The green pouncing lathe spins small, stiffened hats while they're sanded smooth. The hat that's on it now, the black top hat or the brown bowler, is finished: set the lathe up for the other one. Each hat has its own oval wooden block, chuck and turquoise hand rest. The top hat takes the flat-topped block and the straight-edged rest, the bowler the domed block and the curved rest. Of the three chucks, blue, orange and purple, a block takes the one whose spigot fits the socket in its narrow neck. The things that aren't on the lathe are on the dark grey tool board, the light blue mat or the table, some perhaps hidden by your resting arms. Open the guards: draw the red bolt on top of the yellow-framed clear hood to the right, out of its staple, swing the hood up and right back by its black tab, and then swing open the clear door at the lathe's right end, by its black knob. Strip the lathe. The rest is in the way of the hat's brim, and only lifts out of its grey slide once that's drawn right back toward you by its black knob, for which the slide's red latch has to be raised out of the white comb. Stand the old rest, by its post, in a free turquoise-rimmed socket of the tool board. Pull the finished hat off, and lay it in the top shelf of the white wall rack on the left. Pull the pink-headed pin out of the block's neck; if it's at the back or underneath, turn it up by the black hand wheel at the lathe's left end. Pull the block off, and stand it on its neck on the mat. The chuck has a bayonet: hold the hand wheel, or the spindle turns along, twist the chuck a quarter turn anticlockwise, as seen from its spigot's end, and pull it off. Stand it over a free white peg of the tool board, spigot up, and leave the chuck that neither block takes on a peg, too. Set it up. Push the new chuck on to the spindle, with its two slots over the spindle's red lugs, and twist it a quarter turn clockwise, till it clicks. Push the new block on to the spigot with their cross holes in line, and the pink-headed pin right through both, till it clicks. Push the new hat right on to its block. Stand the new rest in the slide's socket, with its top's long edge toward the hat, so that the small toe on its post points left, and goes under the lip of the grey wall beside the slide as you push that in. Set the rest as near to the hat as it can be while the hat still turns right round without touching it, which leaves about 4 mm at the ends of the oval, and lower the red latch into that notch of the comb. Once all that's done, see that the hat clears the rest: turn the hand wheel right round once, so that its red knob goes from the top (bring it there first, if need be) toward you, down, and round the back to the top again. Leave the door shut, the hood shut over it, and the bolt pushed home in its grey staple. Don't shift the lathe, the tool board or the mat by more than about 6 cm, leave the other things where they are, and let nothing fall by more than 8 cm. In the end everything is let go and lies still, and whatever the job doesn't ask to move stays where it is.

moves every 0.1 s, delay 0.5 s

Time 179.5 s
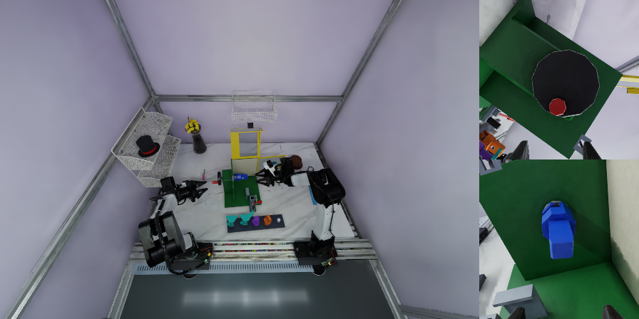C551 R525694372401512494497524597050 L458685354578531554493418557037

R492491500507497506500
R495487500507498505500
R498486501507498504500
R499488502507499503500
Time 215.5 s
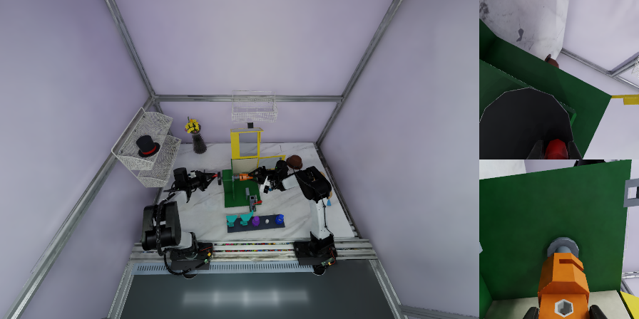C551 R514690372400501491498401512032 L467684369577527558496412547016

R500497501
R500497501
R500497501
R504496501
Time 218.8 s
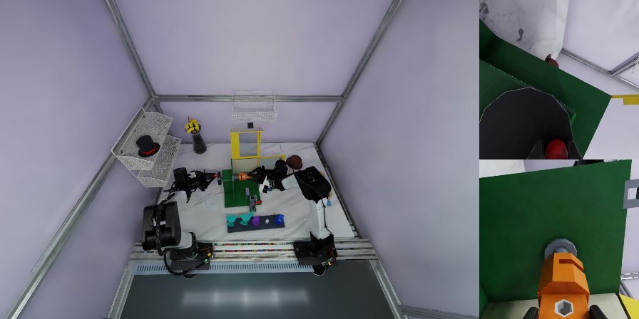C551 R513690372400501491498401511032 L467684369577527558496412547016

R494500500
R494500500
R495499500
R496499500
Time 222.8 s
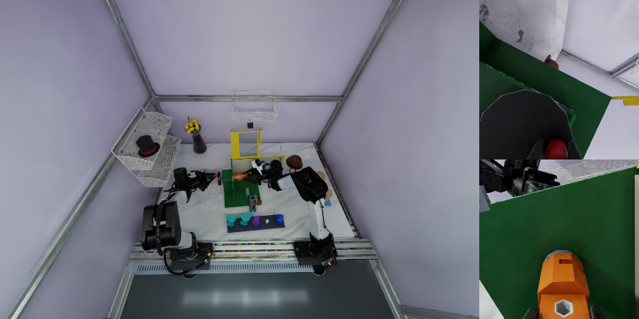C551 R506690371400501490491524597032 L467684369576528558496412547016

R498500500506500501490
R498500500506500501521
R498500500506500501521
R498500500505500501519
R504506501
R507509503
R507509503
R507509502
R505509500
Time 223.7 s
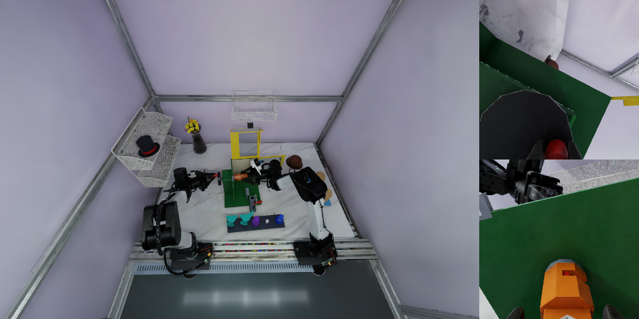C551 R503688370401500488489520597051 L467684369576528558496412547016

R502508499
R500505498
R515502499
R530500500
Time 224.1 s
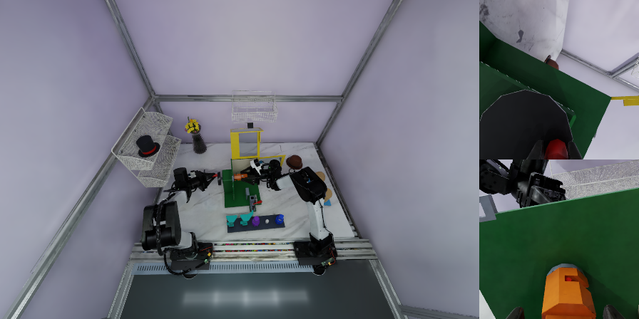C551 R505688371401500490490517598051 L467684369576528558496412547016

R540497502500500499500
R542485498502500496513
R539474490504499493513
R536467485505498491507
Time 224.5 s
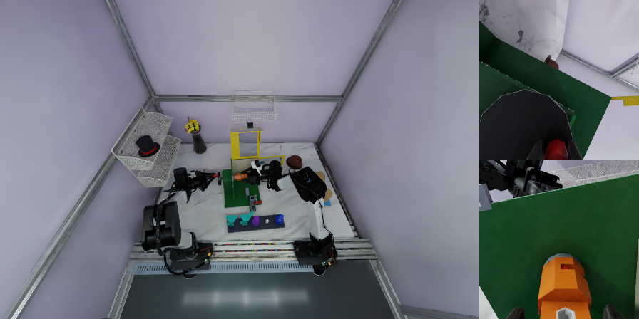C551 R506690371400500491491519598051 L467684369576528558496412547016

R536470482503499489515 L501498496
R538482480498500486514 L501496494498501499490
R539487478495500484507 L501494491
R527490481496499488500 L501495492
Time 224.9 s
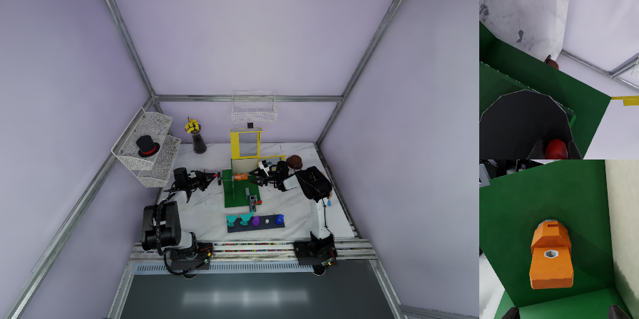C551 R520692373400505495497523597064 L467684369576528558496412547016

R531487480496500487514 L501496491498501499490
R536485479497501485514 L502497489498501499490
R537482481498502485508 L502498488
R540481483498502483500 L502501486498501499490
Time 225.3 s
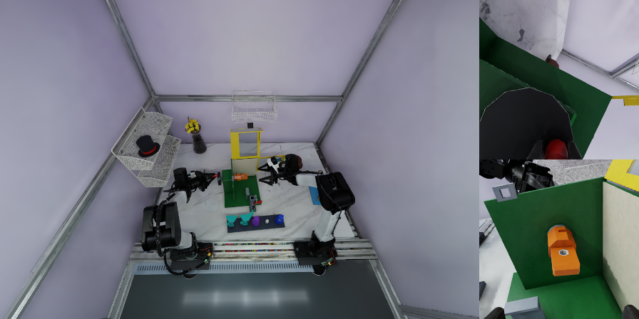C551 R531684371401517499502518598078 L467684368576529558496413549016

R541483483497502482500 L502504485497501499490
R531487485497501486500 L502503488
R532490487496501484500 L502505488498501499490
R534492490496502482500 L502506488497501499490
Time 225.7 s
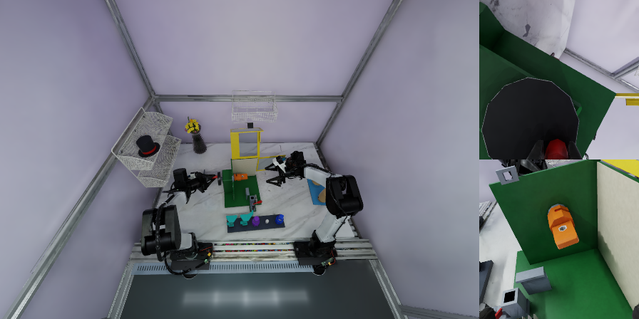C551 R542682370405530502508518598092 L468684366577530557495415552016

R527489493498502485500 L502506489
R532492496497503484500 L501508492497501499490
R535495496496503482500 L501511494496501499490
R529493497497503485500 L501512494496501499490
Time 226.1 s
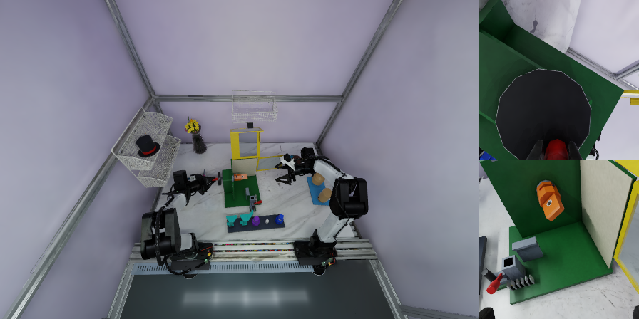C551 R554680369411546506515517597092 L468685364577532556495416554016

R533496498496504484500 L502512494496501499490
R535500497494504482500 L501512494496501499490
R529497497495503486500 L501512494496501499490
R533497499495504484500 L501512494496501499490
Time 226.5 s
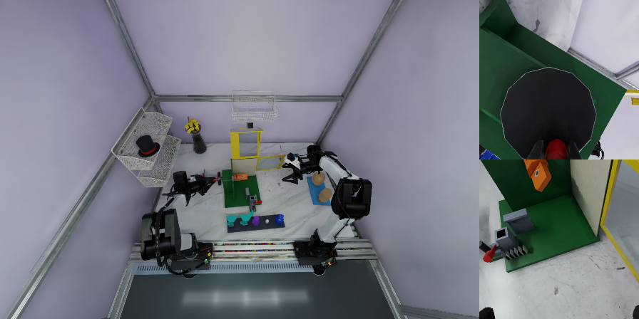C551 R564679371421561510521512597092 L468686363577532556495416554016

R536499498495505482500 L501512494496501499490
R529498497495504485500 L501512494496501499490
R533497498495505484500 L501510495496500499490
R536497498495505482500 L501509497496500499490
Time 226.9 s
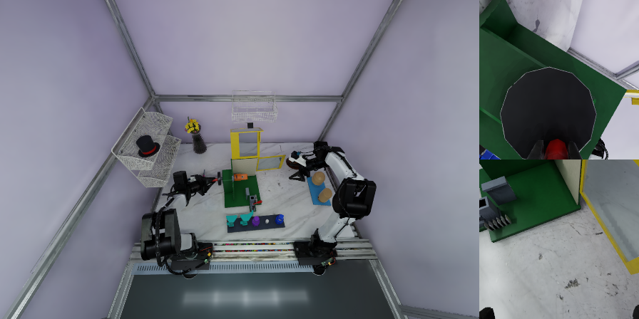C551 R576679374433573514528507596092 L468686363577532556495416554016

R531497498496504485500 L501507498496499500490
R534499498495505484500 L501506499496499500525
R537501497494505482500 L501505499496499500525
R530500497495504485500 L499506500496498500519
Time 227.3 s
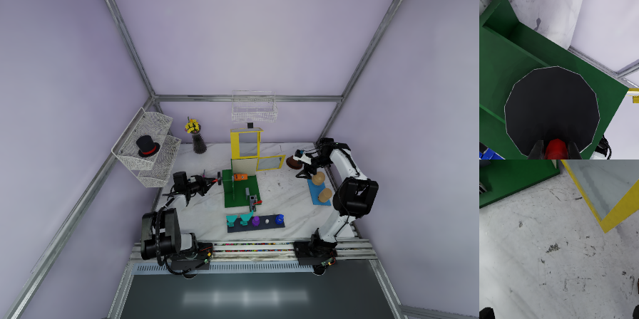C551 R586680376447583516534503594092 L468687362577531555495416554016

R532503496494504484500 L495506503497496502500
R535505495493504482500 L494505505498495502500
R541509497491505479500 L494504505498495502500
R544511496490505477500 L494503505499496502500
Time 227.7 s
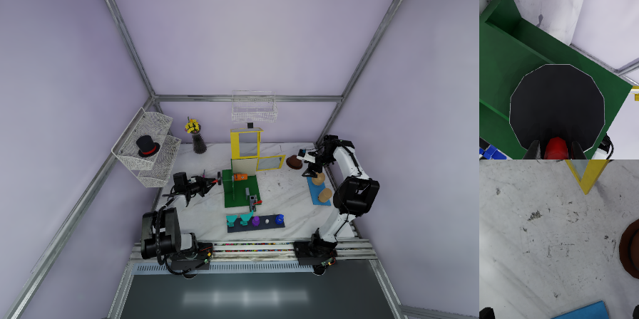C551 R597680379464592517539498592092 L470687361580530552495416555039

R531507494491504483500 L496501504499497502500
R529505493491503484500 L497500503
R527502494491503486500 L499500502
R527502494491504486500 L499498502
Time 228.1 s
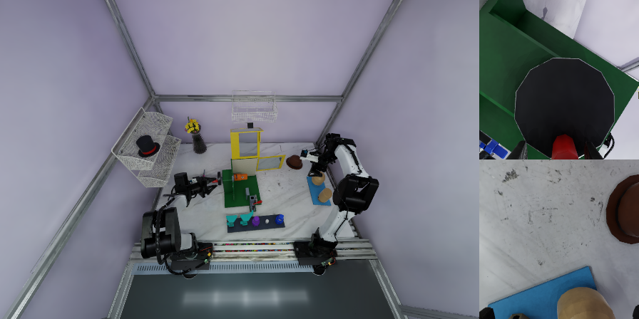C551 R608684380482597515542494591092 L470688360580531552495418557039

R520501493492503490500 L500497501
R516500491492503492500 L500497501
R514497492493503493500 L500497501
R513497492494503493500 L500497501
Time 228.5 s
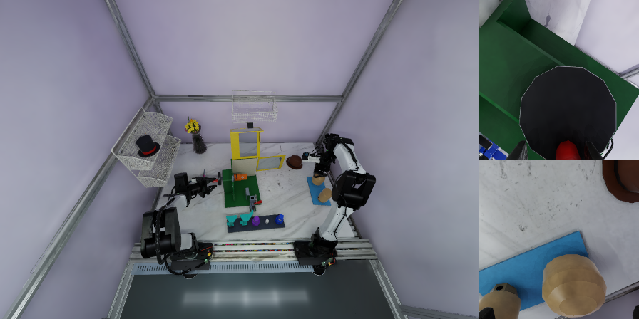C551 R618688381500600508543493590092 L469689361578533553495418558039

R512498491494503494500 L500497501
R510498491494503495500 L500497501
R510498492494503495500 L500497501
R509497493494503496500 L500498501
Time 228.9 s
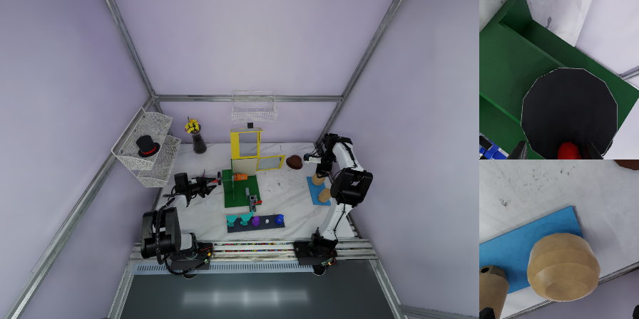C551 R624690382510599502543494590092 L469689361578533553495419558039

R508497492494504496500
R506496492495503497500
R503495491496503498500
R501494491497503500500
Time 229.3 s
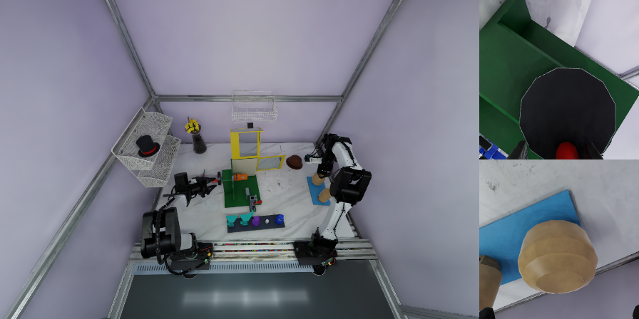C551 R627692382516599499544494590092 L469689361578533554495418558039

R500494491497503500500
R499494492497503500500
R499494492497502501500
R499495493
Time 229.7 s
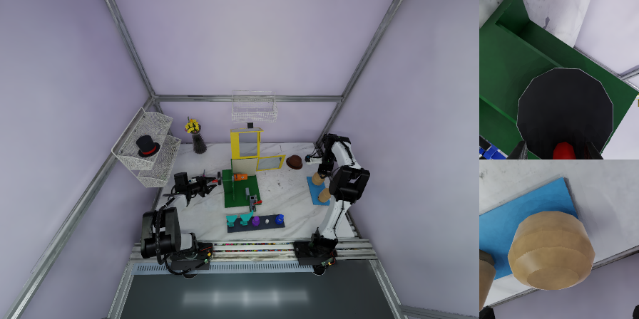C551 R629692382520598496544495590092 L469689361578533554495418557039

R499497494
R499499496
hold
hold
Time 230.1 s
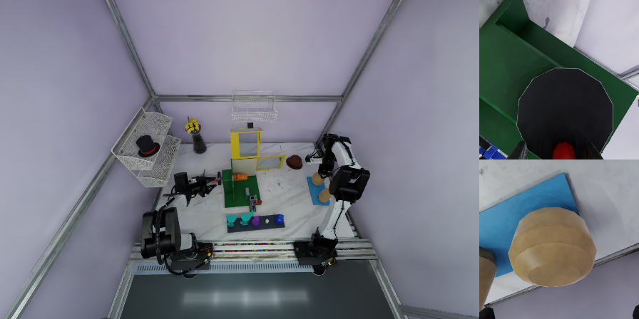C551 R629691381520598495545495589092 L469689361578533554495418557039

hold
hold
R498513503498501501500 L493497494
R497526505496501501500 L485494489
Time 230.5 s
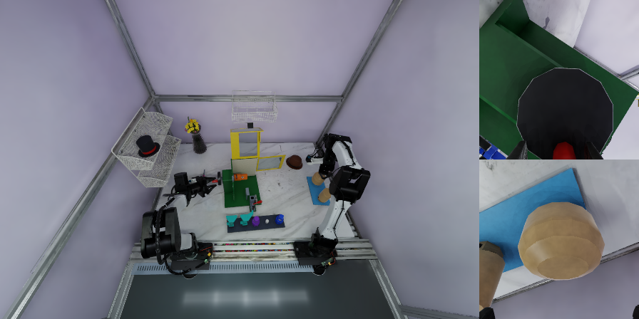C551 R629691380519598493546498589092 L469688361578533554495418557039

R497535505496501501500 L482494489502500503500
R497538505 L484495489504501506500
R498533503 L489501492506502512500
R498529504 L489507494508502517500
R498525506 L489511498509502521500
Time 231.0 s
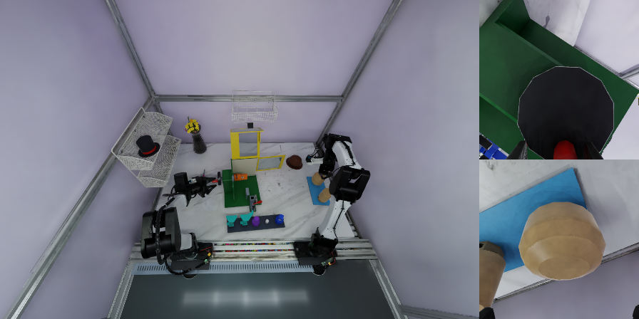C551 R629693380519598491547500588092 L467688361578533553495419558039

R499522505 L487513502511501524500
R498516505 L486514504511500526500
R498511504 L487515505512499526500
R498508503 L487514506512499527500
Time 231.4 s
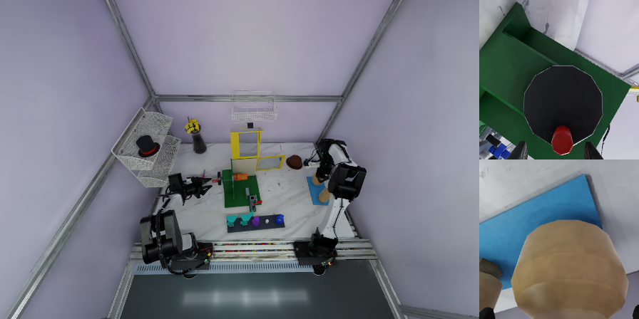C551 R629703379518598487548503588092 L463687359576536554503415553039

R497507501 L488514506512500527500
R497506500 L488516506512500527500
R497507500 L487517506512499526500
R497505500 L486517505512499526500
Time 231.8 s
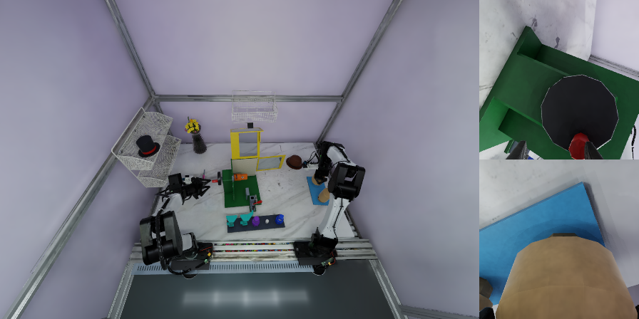C551 R629707380518598488548501588092 L460691360568545557522413543039

R497504500 L486516506513499526500
R498502500499500500460 L485514507514499527500
R499501500499500500460 L485513508514499527500
R500500500500500500460 L485511508515499527500
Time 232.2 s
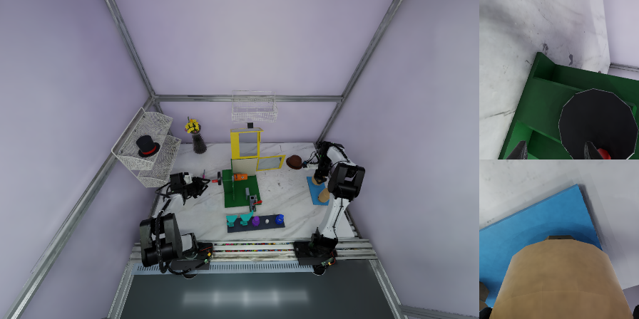C551 R629707380518598489548501588092 L457694362558553561542416533039

R500500500500500500460 L484510509515499527500
R498488499500500500460 L484510509515498527500
R496476497 L483509510515498527500
R496476497 L486505508512498520500
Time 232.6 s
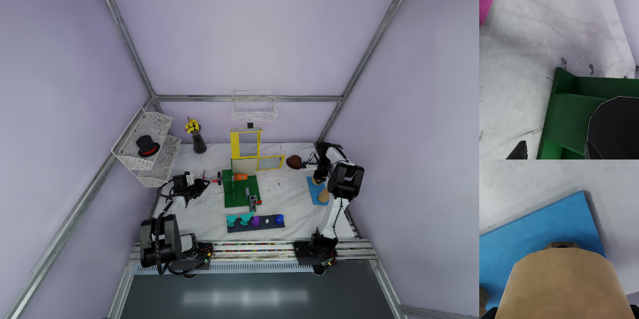C551 R629708380518598489548501588082 L455699363547559566561424524039

R497479498 L485506508512498520500
R498484497 L485508508512498521500
R499486498 L486512507512498524500
R500486499 L485512508513498525500
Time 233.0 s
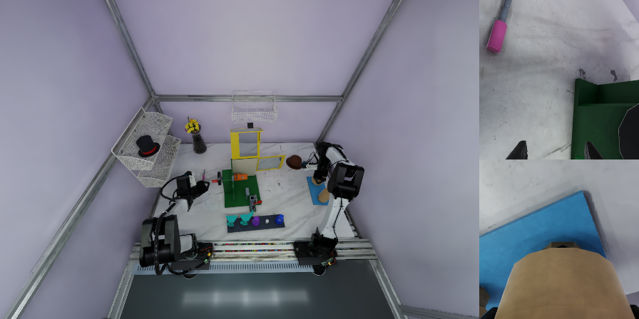C551 R628708380518598488548502588082 L453703365535560572577438514040

R500486500 L484508509515498526500
R500488501 L483505510516498526500
R500490501 L485499509513497520500
R500491501 L486496509513497518500
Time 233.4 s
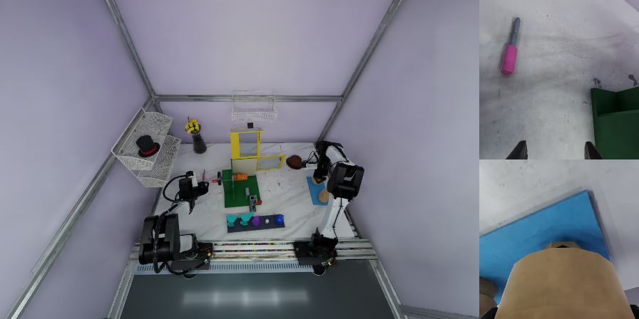C551 R628706380518597487548503588082 L451706366526558577587452507040

R500493501 L486496508513497517500
R500496501 L488501505512497517500
L488502503511497517500
L488498505512498517500
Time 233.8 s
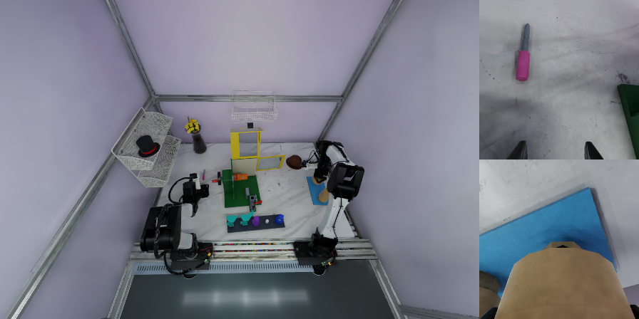C551 R628704379518597486548504588082 L449711368516556581596471501040

L487495506513498518500
L489493505511497513500
L492491502509497509500
L493489501507497505500
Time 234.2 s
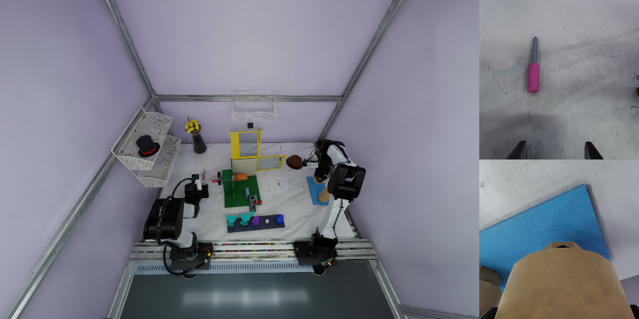C551 R628702380518598488548501588082 L447713369509551585599485499040

L494492499505497504500
L495496497503496503500
L495498496502496502500
L496499497502497501500
